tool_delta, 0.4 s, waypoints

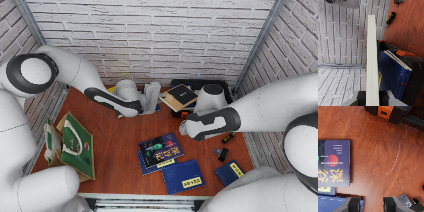R 206 731 447, 0 100 0, 92 0 38, 26. L 41 721 644, 94 19 30, -16 98 -13, 12. Camera 891, 2 78 63, 100 -3 0

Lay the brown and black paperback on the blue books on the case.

R501501501500500500501 L501534505511500504488
